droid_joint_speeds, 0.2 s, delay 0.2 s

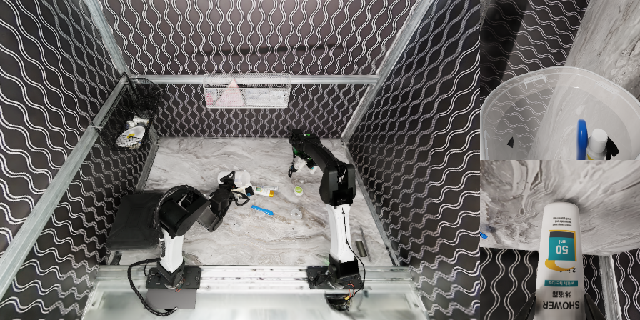R joints 11 136 121 -67 45 -98, 502 -330 100, 22 -68 -70, 96 29 3, 37. L joints -36 111 31 71 -15 61, 388 75 97, 92 -35 -16, -29 -37 -88, 76. Camera -126 58 886, 63 0 -78, 0 -100 0

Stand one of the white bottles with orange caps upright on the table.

[0.00, 0.00, 0.01, -0.01, 0.01, -0.01, 0.68, 0.00, 0.00, 0.00, 0.00, 0.00, 0.00, 0.26]
